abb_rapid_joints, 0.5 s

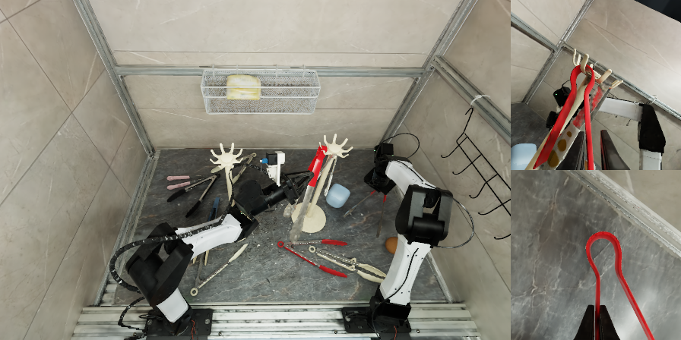R joints -11 122 97 -46 17 38, 463 -445 71, 24 -35 -91, -79 -61 2, 6. L joints -44 94 56 54 20 -40, 312 -79 348, 40 -88 27, -81 -19 55, 15. Camera -115 85 886, 64 -2 -77, -1 -100 1
T_ROB_R: MoveAbsJ [-10.6,122.0,96.6,-46.0,17.0,38.1], vmax, fine, tool0;
T_ROB_R: g_MoveTo 6.4;
T_ROB_L: MoveAbsJ [-44.0,94.0,56.3,53.8,20.4,-40.3], vmax, fine, tool0;
T_ROB_L: g_MoveTo 15.4;

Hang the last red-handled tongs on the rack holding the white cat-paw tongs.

T_ROB_R: MoveAbsJ [-10.3,119.4,97.8,-47.6,18.0,38.1], vmax, fine, tool0;
T_ROB_R: g_MoveTo 0.0;
